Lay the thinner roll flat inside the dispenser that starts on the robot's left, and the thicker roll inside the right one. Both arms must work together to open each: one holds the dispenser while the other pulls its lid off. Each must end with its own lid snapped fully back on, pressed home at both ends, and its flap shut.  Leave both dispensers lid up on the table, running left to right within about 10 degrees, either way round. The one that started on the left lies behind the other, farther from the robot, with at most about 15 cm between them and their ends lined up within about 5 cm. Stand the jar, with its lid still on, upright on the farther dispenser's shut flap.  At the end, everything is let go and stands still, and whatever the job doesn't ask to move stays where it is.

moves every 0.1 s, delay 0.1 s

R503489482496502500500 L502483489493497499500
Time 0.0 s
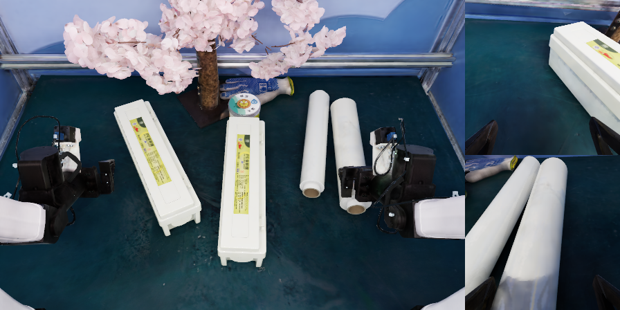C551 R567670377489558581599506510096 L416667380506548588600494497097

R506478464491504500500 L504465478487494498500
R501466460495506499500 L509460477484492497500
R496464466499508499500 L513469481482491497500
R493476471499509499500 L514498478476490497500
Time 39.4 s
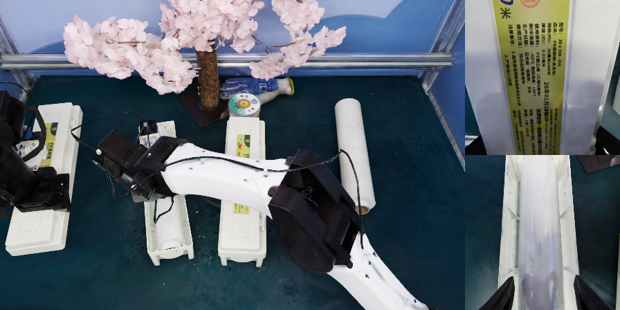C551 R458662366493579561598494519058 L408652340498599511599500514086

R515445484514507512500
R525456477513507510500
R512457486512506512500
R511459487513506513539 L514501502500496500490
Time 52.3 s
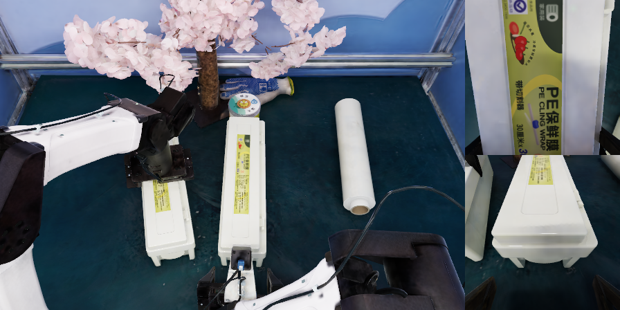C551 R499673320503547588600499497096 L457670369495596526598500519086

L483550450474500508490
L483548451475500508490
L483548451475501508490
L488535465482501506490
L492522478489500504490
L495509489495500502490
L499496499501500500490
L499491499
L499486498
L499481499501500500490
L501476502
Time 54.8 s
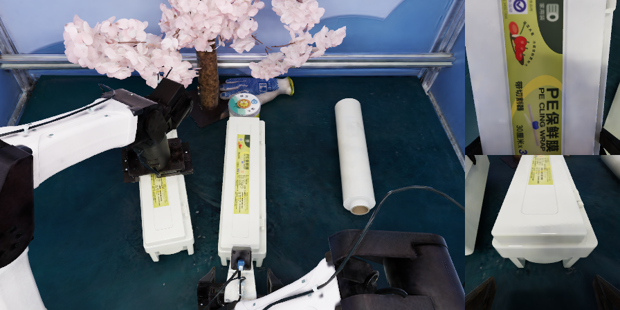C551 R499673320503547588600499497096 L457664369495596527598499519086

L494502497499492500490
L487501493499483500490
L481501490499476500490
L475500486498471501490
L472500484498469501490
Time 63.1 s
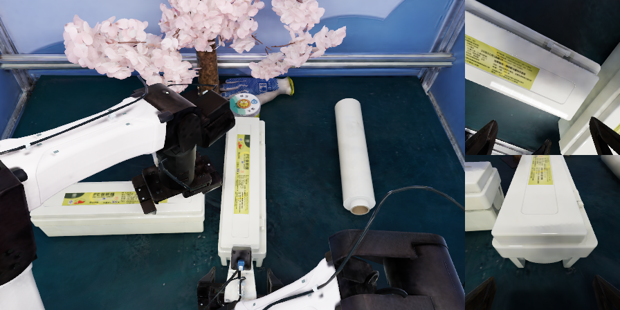C551 R499673320503547588600499497096 L473654346491599510591504542097

L542495501502519498500
L539495502502518498500
L538496502503518497500
L534496503503516497500
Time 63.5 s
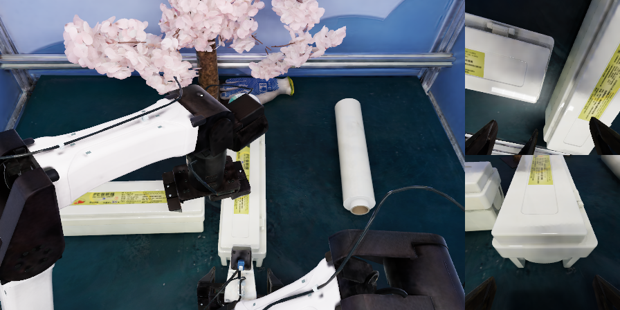C551 R499673320503547588600499497096 L485654345495599510597503525097

L532497504503515497500
L529497504503513497500
L520497504503509498500
L516499504503509498500
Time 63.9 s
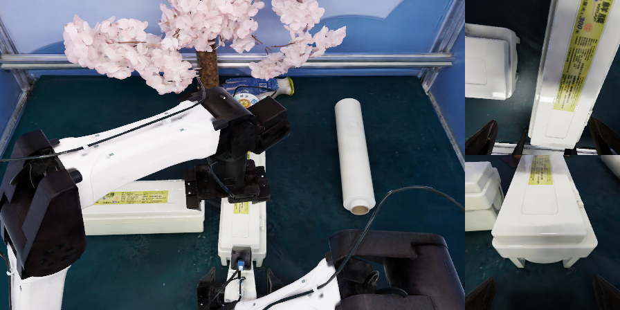C551 R499673320503547588600499497096 L493654345498599510599501512097

L514500505503508498500
L515502506503509498500
L517502506503508498500
L517501506504508497500
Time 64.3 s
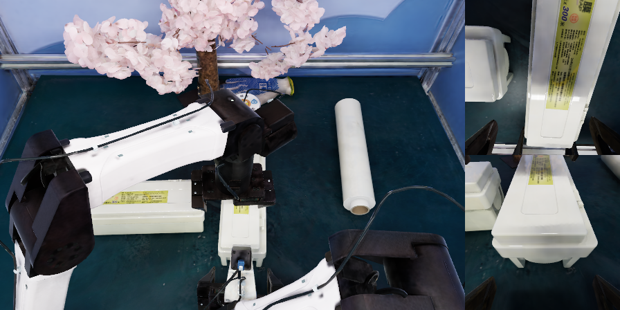C551 R499673320503547588600499497096 L495655344498600509600502505097

L517500507504508497500
L517500507504508496500
L515500508504507496500
L513499508504505497500
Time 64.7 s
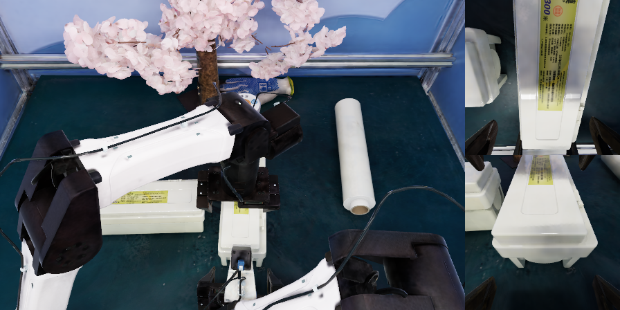C551 R499673320503547588600499497096 L497656344498600508600502500097

L511497508505503497500
L511497508505502497500
L509496507505502497500
L509496508505501497500
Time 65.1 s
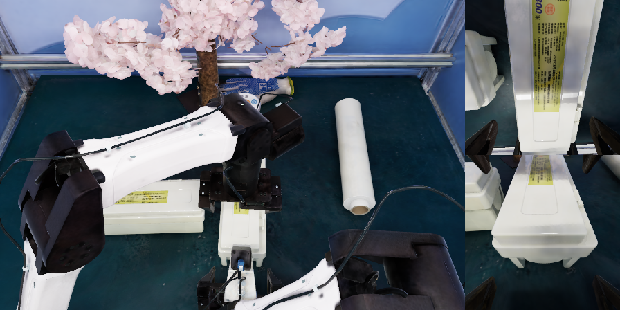C551 R499673320503547588600499497096 L498657344499600508600501497097

L508496508505501497500
L505497507504501498500
L502499505503500499500
L500499503
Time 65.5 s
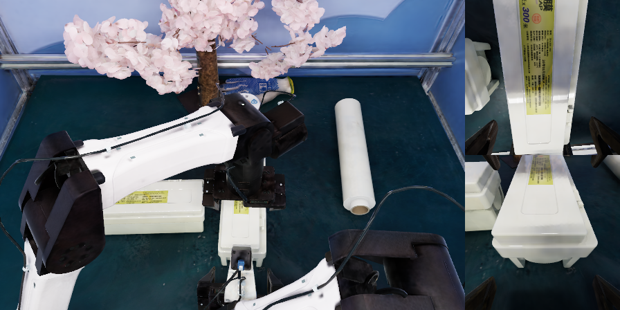C551 R499673320503547588600499497096 L500656345502599511600498496097

L499499502
hold
hold
hold
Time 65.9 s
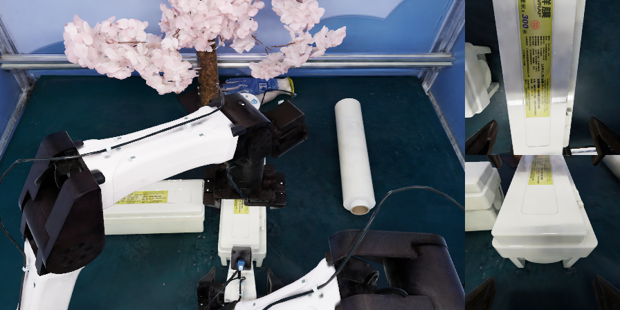C551 R499673320503547588600499497096 L500656346502599513600498496097

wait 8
R499502509503500501500 L498510499
R498504517505500501500 L497518499500501500500
R498505521507500501500 L497523499
R497503518507499501500 L500516501
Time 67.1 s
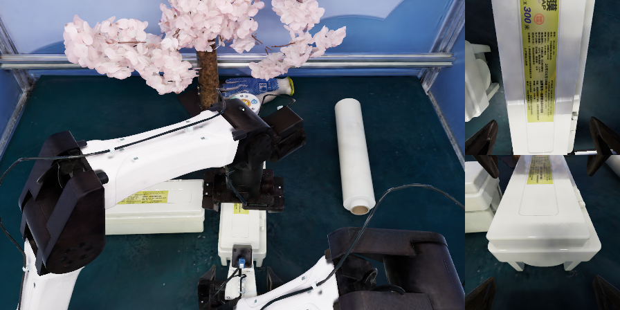C551 R499674323504547588600500496096 L498661345499599511600501496097

R496503515507499501500 L503510503
R497503513507499500500 L504508503
R499504514507500499500 L502510502501501499500
R501504513506500498500 L502508501
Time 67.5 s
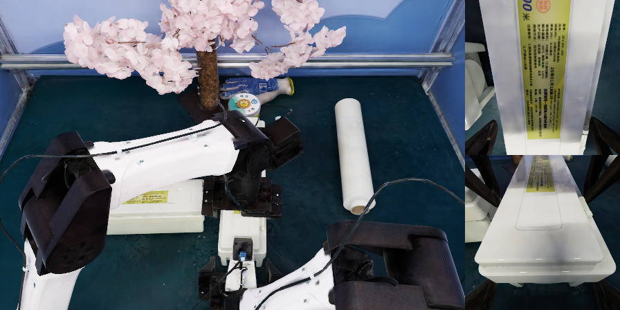C551 R499674327502543590600502496096 L499665345500599512600500496097

R501505512506500498500 L502509501
R501504512506500499500 L501512500
R501504512506500499500 L500513500
R501504509505500499500 L500511500
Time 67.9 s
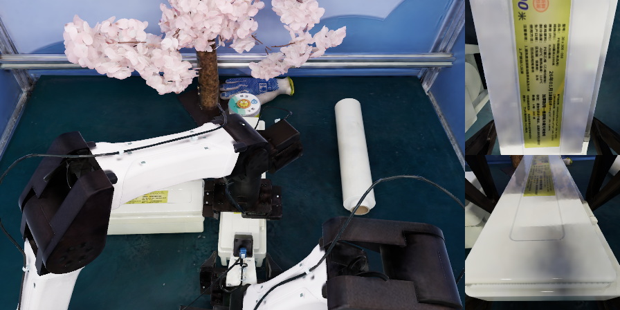C551 R499675329502541591600502496096 L499666346501599512600499496097

R500502506504500499500 L500509500
R499502504504500499500 L500507500
R501502503503501499500 L500506500
R502502503503501498500 L500506499
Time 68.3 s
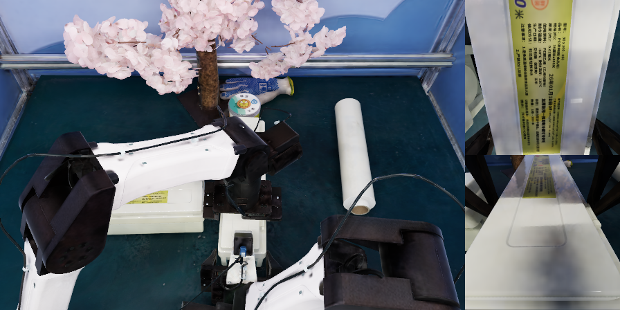C551 R499676330502539592600502497096 L500667346502599513600499496097

R502502503503501498500 L499506499
R501501503 L499505499
R500500502 L500503499
L500502500
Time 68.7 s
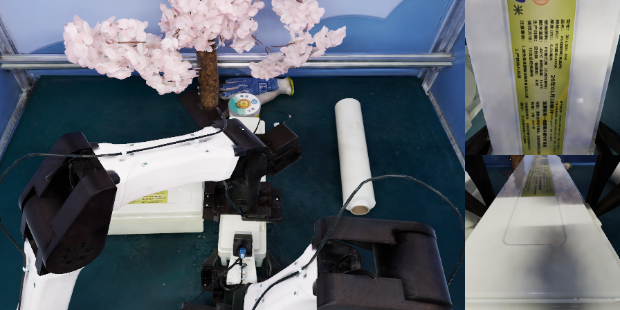C551 R500676331503537593600500496096 L499668346502599512600499496097

hold
hold
hold
R499500500500500500460 L500500500500500500460
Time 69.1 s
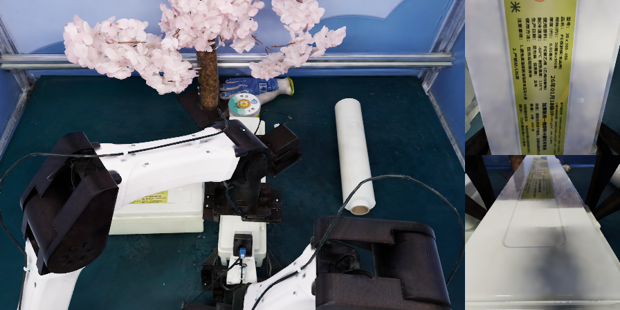C551 R500676331504537593600500496096 L499669345501599512600499495097

R499500500500500500460 L500500500500500500460
R500500500500500500460 L499500500499500501460
R500500500500500500460 L499500500499500501460
R500500500500500500460 L499500500499500501460
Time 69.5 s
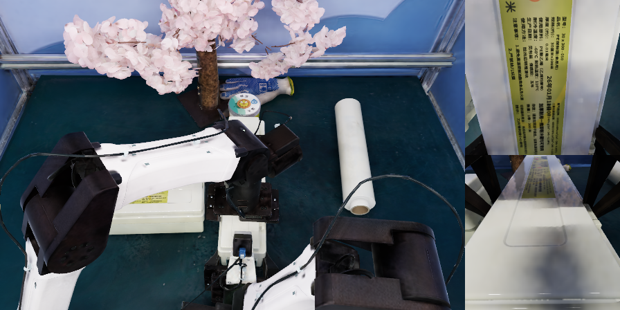C551 R499676331503537593600501496083 L500669346502599512600499496086

R502512496494499498490
R505524492488498496490
R505524492489498496490 L497493498496500501490
R505523492489498496490 L496487496493500502490
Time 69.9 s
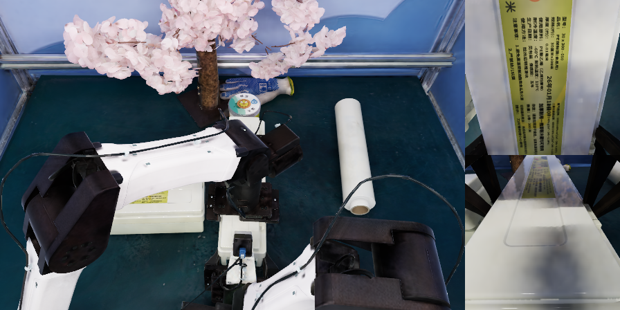C551 R499676331503536593600501496083 L500669346501599512600499495086

R505523492489498496490 L497481495491500501490
R505523492489498496490 L497475495489501500490
R505523492489498495490 L498470496489500498490
R505523492489497495490 L498466497490500497490
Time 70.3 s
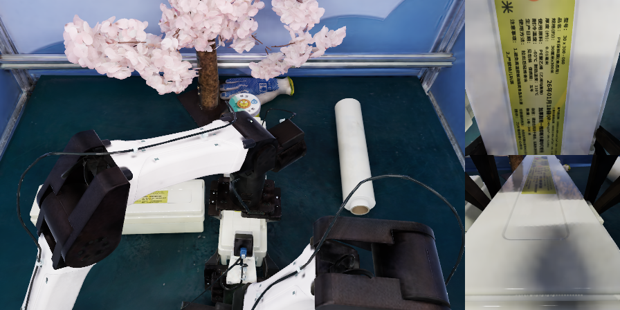C551 R500676331504536593600502496083 L500665346499600503600501495086

R505523492488497495490 L499475502495500498490
R504522492488498496490 L500483506
R503516494491498497490 L501491505503499498490
R502511495494499498490 L501497504506499497490
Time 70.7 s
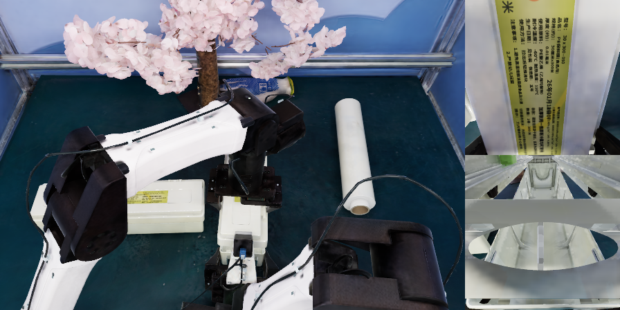C551 R500676332504535593600501496083 L500660347499600499600501494086

R501507497495499499490 L501499503508499497490
R500504497496499499490 L502495504509499496490
R500502498498499500490 L504490506510498495490
R499500499 L505488505509497494490
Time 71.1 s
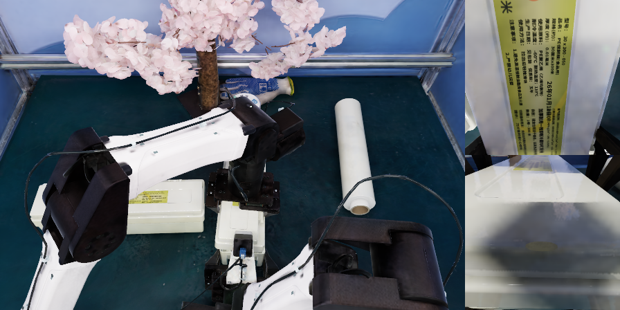C551 R500676332504536593600501496083 L499664346496600502600504493086

L504489504512497494490
L503490504514497494490
L503489504516497494490
L503488505513497495490
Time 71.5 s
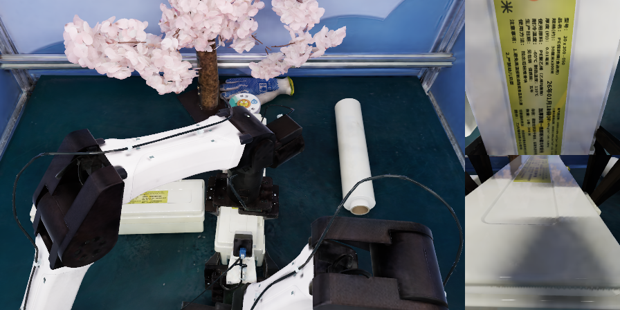C551 R500676332504536593600501496083 L498665346498600510600503493086

L503489506510497495490
L503490506507497496490
L503491506506497496490
L503491506506497496490
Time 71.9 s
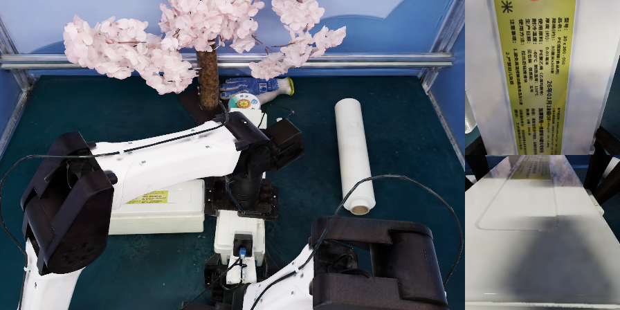C551 R500676332504536593600501496083 L499665346499599513600502493086

L502491506506497497490
L502491505505497497490
L502492505505498497490
L502493504503499497490
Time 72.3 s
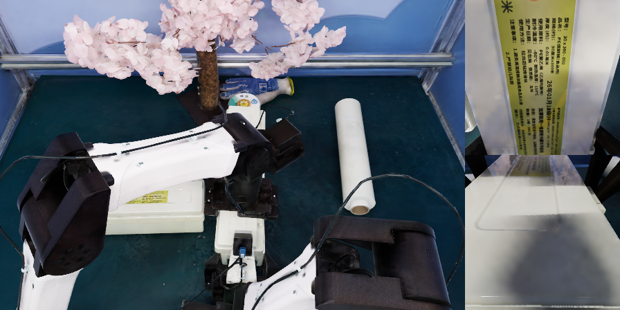C551 R500676332503537593600500496083 L499664346499599516600501495086

L502494503
L502496501
L501497499
L501497498
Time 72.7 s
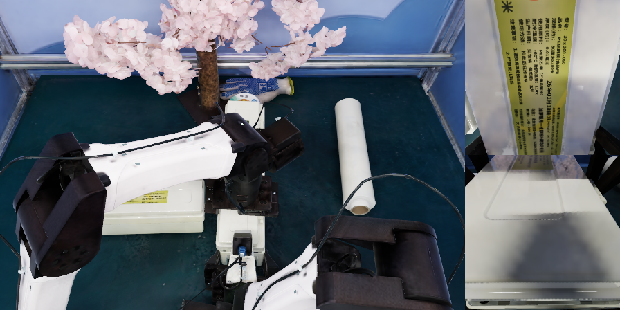C551 R500676332503537593600500496083 L499663347500598518600501496086

L501497498
L501497498
L501498498
L502499498
L502499499
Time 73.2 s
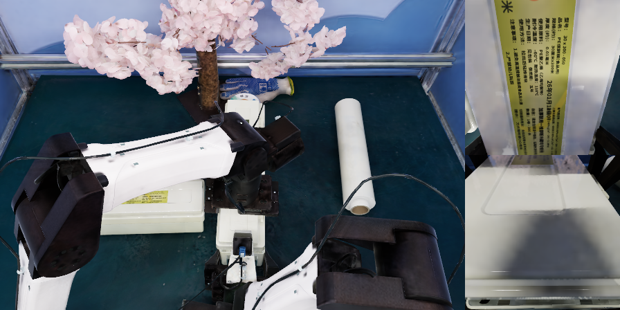C551 R500676332503537593600500496083 L499663347501598519600500496086

L502499499
hold
L502499500
hold
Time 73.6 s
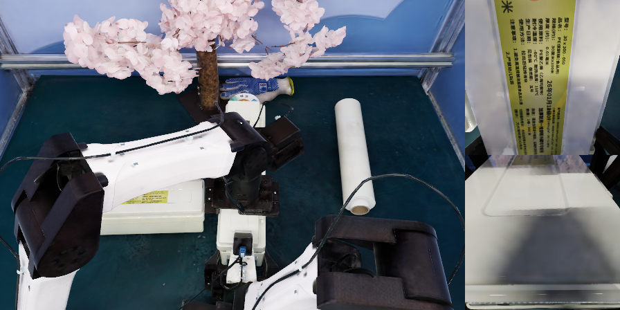C551 R500676332503537593600501496083 L499663347502598518600499495086

hold
hold
hold
hold
R500500500501500500514
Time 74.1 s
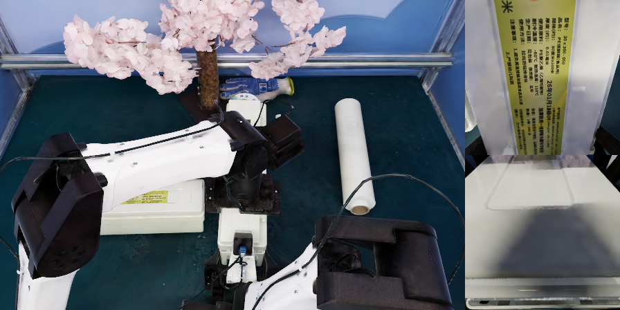C551 R500676332503537593600501496083 L500662347502598518600499495086

R500500500501500500514
R500500500501500500513
R501497501
R501496502503501500500
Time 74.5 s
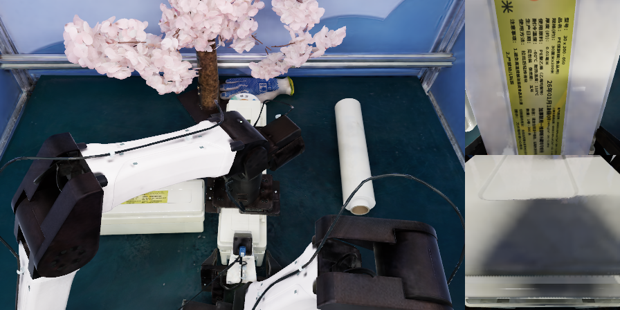C551 R499677331503540592600501497096 L500662347502598518600499495086

R501496502503501500500
R508491489500502497500
R514486476496503494500
R513484476495502495500
R508476473493500497500
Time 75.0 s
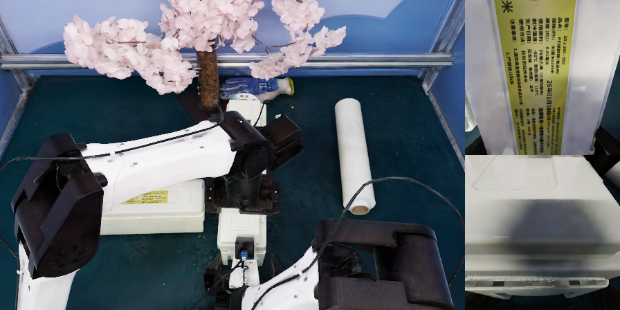C551 R501676326505541591600496496096 L500662347502598518600499495086

R507471473492499497500
R511462477490498498500 L496482499495501501490
R518455483488497499500 L491463497490503501490
R526458497487497500500 L478465498491503500490
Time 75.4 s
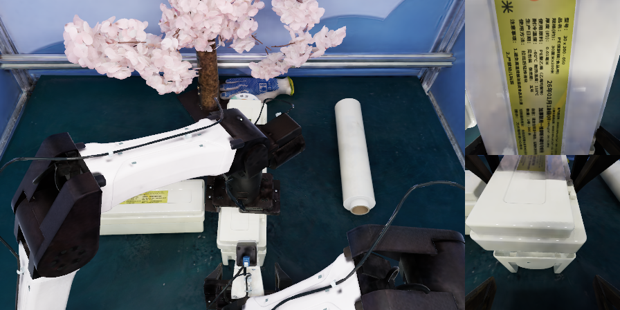C551 R503665320503548588600496499096 L500656347504599516600497494086

R527465504487496500500 L460485498492502503490
R525480508489496497500 L452504493491501506490
R525492515489495496495 L452505492493502505490
R525498521489495495495 L456502494496503502490
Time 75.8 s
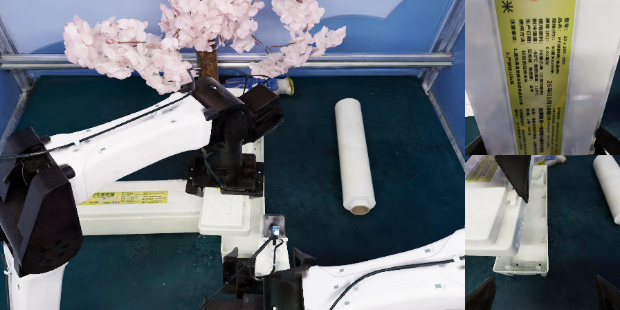C551 R511654323499556583600501500094 L489652348502599510600499494086

R525500524489495497500 L458502495498503501490
R520499526489494499500 L458501498
R517500527490492500500 L458502500
R516501527490492500500 L460504500
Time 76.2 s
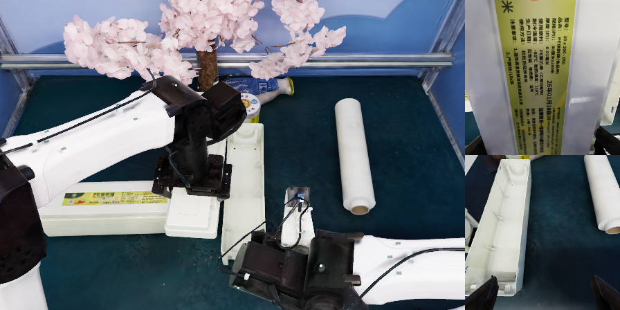C551 R523654332503565576600498498092 L474651347500600508600500493086

R515500527491492501500 L460505500500501500490
R514499528491492502500 L461505499499501500490
R513499528492492503500 L461505499499500500490
R514499529493492503500 L461505500
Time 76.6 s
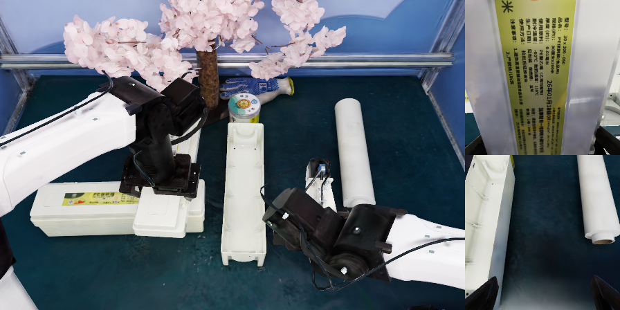C551 R533654342505572569600497496092 L460651347499600508600501495086

R514498530493492503500 L460505499500500499490
R514497531494492503500 L461505499
R513494532494493504500 L475505498
R511491535495493505500 L490505499
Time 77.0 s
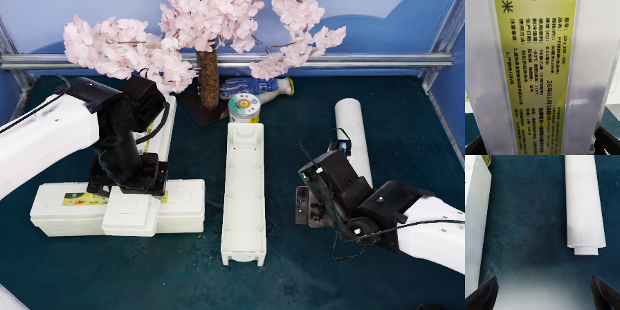C551 R544657350507579561600495495092 L446651348499600508600501498086

R510488538496493505500 L500506498
R512488539496494505500 L502506498
R513489539496494505500 L502506497
R514489538496495504500 L502506497
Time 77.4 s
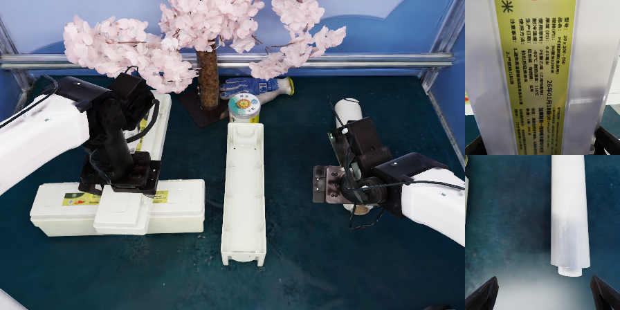C551 R553656361507584554600496493092 L446651348499600508600501496086

R515490538497496504500 L501505497
R516490539498497504500 L501503498
R517490540498498504500 L501501500
R509490531500497503500
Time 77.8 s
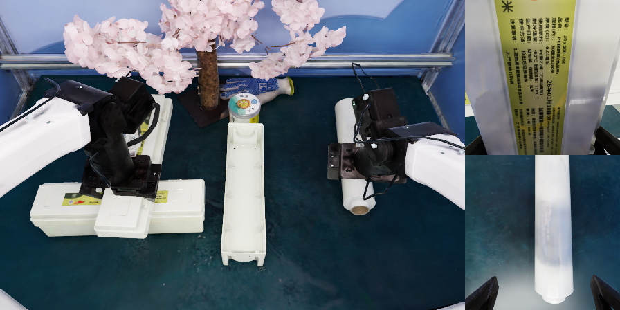C551 R561656371507588548599497490092 L446653347500600507600500496086

R506493530500496503500
R504496528500496503500
R504498530499497503500
R506498528500498503500
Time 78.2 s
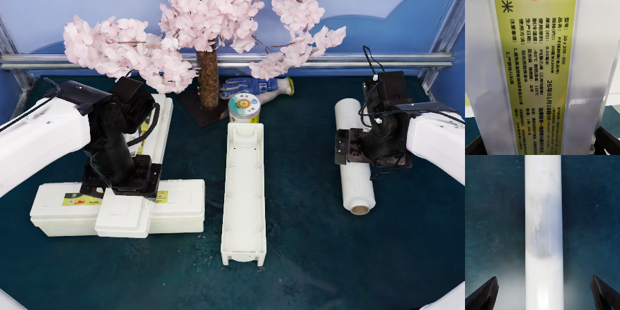C551 R565657378507589544599497490092 L446653348500600508600500496086

R501495521501497503500
R498496519502497503500
R496497518502497503500
R496499519502497503500
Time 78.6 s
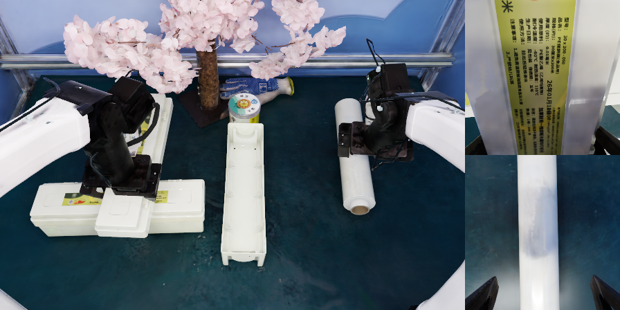C551 R566658382507590542599497490092 L446653348500600508600500496086

R497500518502497503500
R498499518503498503500
R497498519503498503500
R497497520503498503500
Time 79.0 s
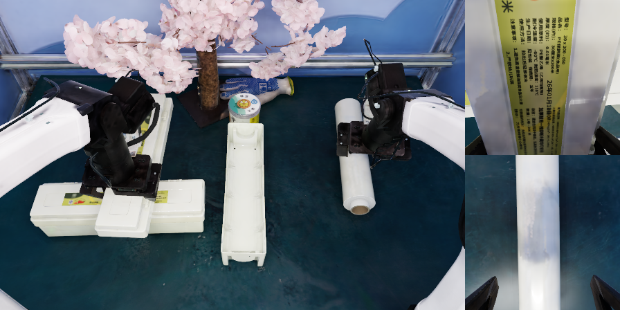C551 R566660383507591540599497490092 L446653348500600508600500496086

R496494518504498503500
R497493515504498502500
R496493513504498502500
R496493513504498502500
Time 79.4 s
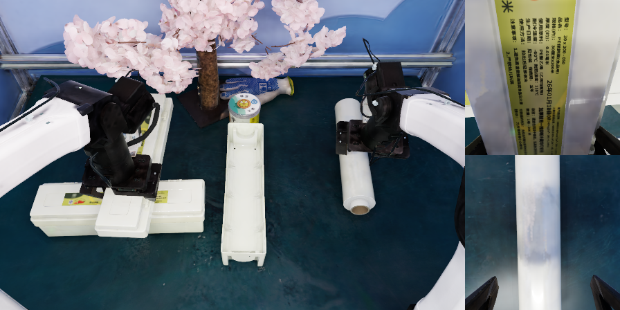C551 R566661385506592539599497490092 L446653348500600508600500496086

R496493512504498502500
R497493512504498502500
R497494511504498502500
R498496508503498502500
R499498506
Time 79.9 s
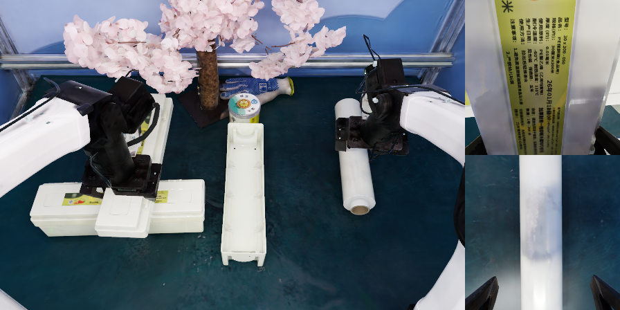C551 R566659387505591542600499491092 L446653348500600508600500496086

R499499503
R500499502
hold
hold
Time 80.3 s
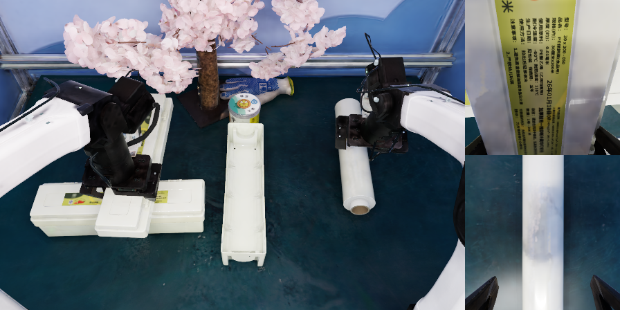C551 R566659388504590543600500492092 L446653348500600508600500496086

hold
R500508508502501500500
R501517516504501501500
R501528519503501501500
R502534517
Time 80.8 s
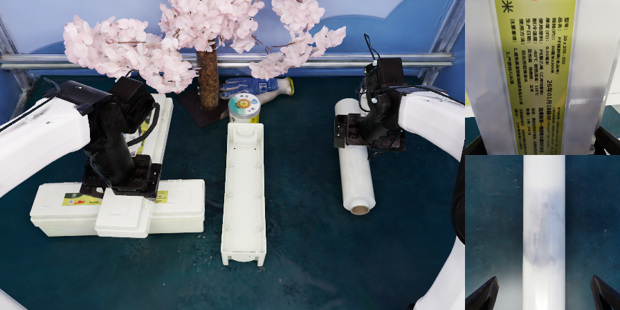C551 R566662392504589545600500492092 L446653348500600508600500496086

R502538512499501501500
R502540507498501501500
R501532502
R501524498497500500500
